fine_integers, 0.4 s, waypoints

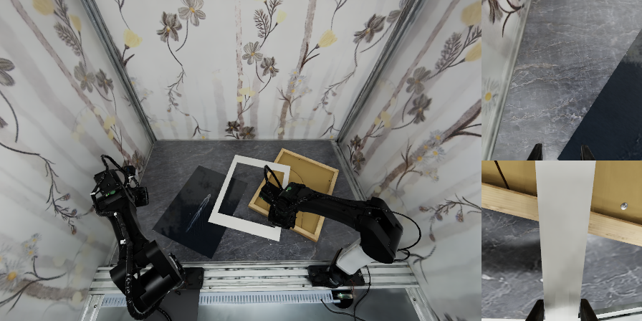R 177 -99 81, -1 -1 -100, -29 -96 1, 24. L 260 455 184, 56 11 -82, 18 -98 -1, 28. Camera -137 74 880, 64 -2 -77, -2 -100 1
17668,-9939,8136,30967,-4611,-57,2418,25993,45546,18442,-29317,-2605,-9174,2770

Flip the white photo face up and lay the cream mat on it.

15406,6444,6622,30733,-6382,14,1986,25994,45546,18443,-29317,-2596,-9173,2806
